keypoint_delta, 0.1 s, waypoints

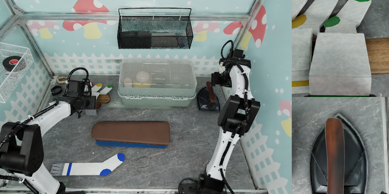R 407 708 636, 3 92 39, 100 0 -8, 66. L -281 755 542, 6 79 61, 100 -2 -8, 55. Camera 871, 1 79 61, 100 -2 0

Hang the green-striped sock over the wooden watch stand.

R500500499505500501496501502 L504516502505500503478497500
